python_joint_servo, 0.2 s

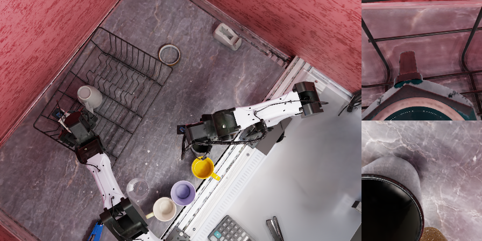R joints 52 73 59 -68 4 13, 151 -135 129, 14 5 -99, 61 -79 5, 37. L joints -22 127 101 -20 -14 -15, 561 124 105, 71 -3 -70, -3 -100 1, 94. Camera 138 38 1352, 9 -12 -99, -80 -60 0
right.servo_j([0.912, 1.278, 1.028, -1.192, 0.073, 0.234])
right.gripper.move(0.037)
left.servo_j([-0.376, 2.213, 1.758, -0.347, -0.244, -0.254])
left.gripper.move(0.094)

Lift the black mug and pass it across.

right.servo_j([0.910, 1.318, 0.915, -1.025, 0.071, 0.235])
right.gripper.move(0.038)
left.servo_j([-0.377, 2.211, 1.768, -0.376, -0.237, -0.256])
